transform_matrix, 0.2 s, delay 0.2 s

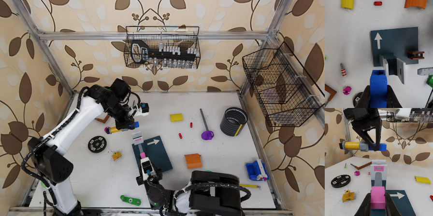R 200 18 175, 93 36 3, 36 -93 1, 19. L 334 77 225, 11 -31 -95, -96 -28 -2, 20. Camera -112 -78 901, 63 3 -78, 2 -100 -2
right matrix: -0.029 0.355 0.934 0.200 -0.001 -0.935 0.355 0.018 1.000 0.009 0.028 0.175; gripper: 0.019
left matrix: 0.257 -0.961 0.105 0.334 -0.911 -0.277 -0.306 0.077 0.324 -0.017 -0.946 0.225; gripper: 0.020

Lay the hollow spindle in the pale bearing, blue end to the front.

right matrix: -0.029 0.355 0.934 0.200 -0.002 -0.935 0.355 0.017 1.000 0.008 0.028 0.175; gripper: 0.000
left matrix: 0.338 -0.932 0.133 0.340 -0.888 -0.362 -0.284 0.022 0.313 -0.022 -0.949 0.222; gripper: 0.000
